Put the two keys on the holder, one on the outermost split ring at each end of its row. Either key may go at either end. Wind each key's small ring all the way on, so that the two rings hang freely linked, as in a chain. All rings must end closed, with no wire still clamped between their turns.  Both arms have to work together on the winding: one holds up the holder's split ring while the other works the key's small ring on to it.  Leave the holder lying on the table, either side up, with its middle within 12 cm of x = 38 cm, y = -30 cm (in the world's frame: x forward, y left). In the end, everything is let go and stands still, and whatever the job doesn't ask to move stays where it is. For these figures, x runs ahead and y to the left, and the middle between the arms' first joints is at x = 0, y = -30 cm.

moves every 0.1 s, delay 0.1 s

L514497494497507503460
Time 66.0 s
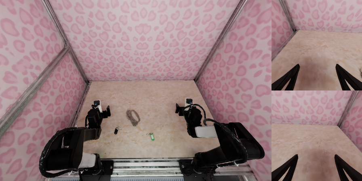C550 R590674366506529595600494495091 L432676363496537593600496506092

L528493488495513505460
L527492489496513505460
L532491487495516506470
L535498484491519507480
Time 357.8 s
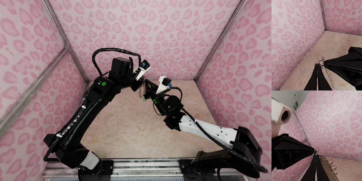C550 R512598357453471583576535555002 L508597360560547565558531425002

R503490494509507487499
R504491494506505492499
R504491494503503497499
R504492494
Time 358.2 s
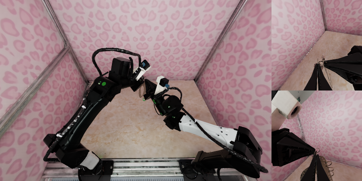C550 R512598357454471584582521553002 L508597360560547565558531425002

R504492494
R504492494
R504492495
R503494496
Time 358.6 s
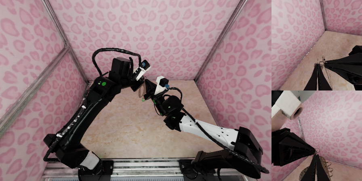C550 R512596356454469583582521553002 L508597360560547565558531425002

R502498499
R502503503
R502505504
R502505504
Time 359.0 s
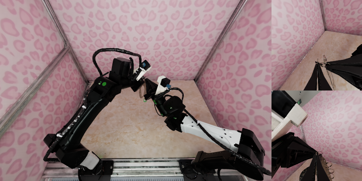C550 R512594355454468583582521554002 L508597360560547565558531424002

R502505504
R502505504 L499499500
R501505503 L499498500
R500505502 L499498500
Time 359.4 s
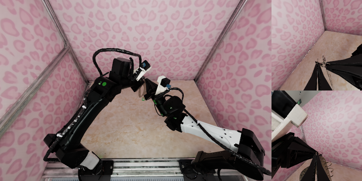C550 R512594355454468583582521554002 L508597360560547565558530424002

R500505502 L499498500
R500504502 L499498500
R499504502 L499498500
R499504502 L499498500
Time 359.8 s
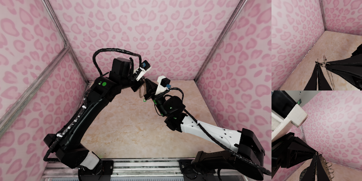C550 R512594355454468583582521554002 L508597360560547565558530424002

R499504501
R499504501
R499504501
R499504501
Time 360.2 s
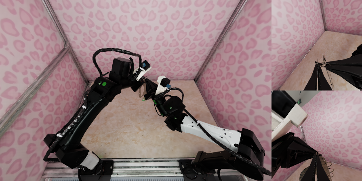C550 R512595355454469583582521553002 L508597360560547565558530424002

R499503501
R499503501
R499503501
R499503501
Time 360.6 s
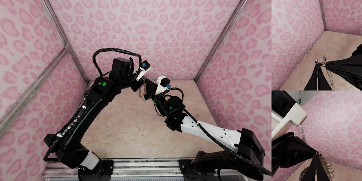C550 R512595355454469583582521553002 L508597360560547565558530424002

R499502501
R499503501
R499502501
hold
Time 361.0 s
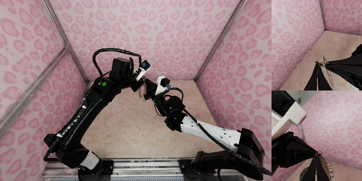C550 R512595355454469583582521553002 L508598360560547565558530424002

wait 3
R501500501
R503501502
R504501503
R504502503
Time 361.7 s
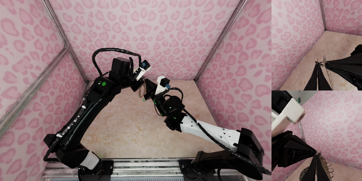C550 R512596356455470584583521552002 L508597360561547565558530424002

R503501502
R501501500
hold
hold
